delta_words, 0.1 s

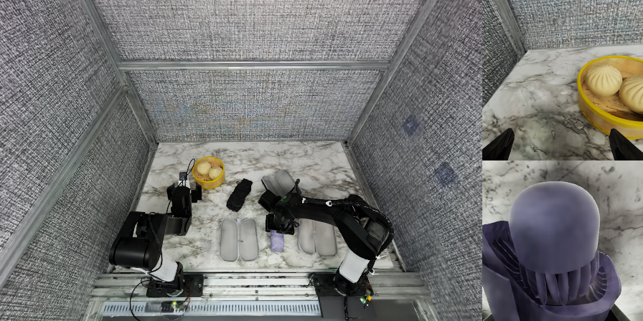R 151 884 332, -1 100 1, 99 1 -12, 66. L -258 796 507, -20 34 92, 98 14 16, 92. Camera 905, 0 77 63, 100 1 0

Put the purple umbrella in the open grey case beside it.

R right 0 tipaway 0 close 8
